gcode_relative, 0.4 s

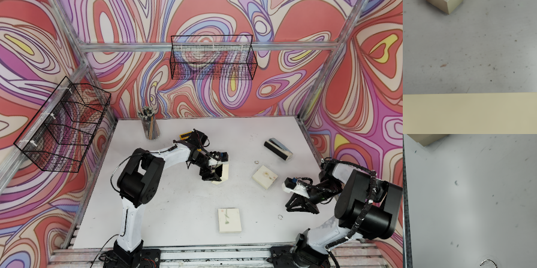R 157 -298 79, -15 68 -72, 91 -19 -37, 16. L 332 -35 65, -11 -73 -67, -99 16 -2, 82. Camera -116 48 845, 66 0 -75, -2 -100 -1

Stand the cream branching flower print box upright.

T1 G91 G1 X0.0 Y0.0 Z0.0 A0.0 B0.0 C0.0 S16.4
T2 G91 G1 X-0.6 Y2.4 Z-3.7 A16.6 B-3.0 C0.8 S79.1
